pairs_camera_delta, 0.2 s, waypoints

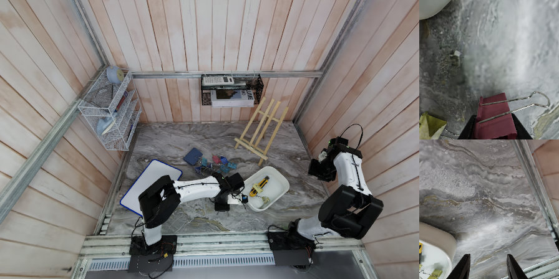R 503 175 821, 7 52 85, 88 38 -30, 43. L 64 321 834, 11 63 77, -3 77 -63, 31. Camera 884, 0 -63 -78

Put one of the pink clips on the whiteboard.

R: position x=+0 y=+0 z=+0 rotation rx=+0.1 ry=+0.0 rz=+0.0 grip=+3 | L: position x=-9 y=-12 z=-20 rotation rx=-0.8 ry=-1.4 rz=+0.9 grip=-31
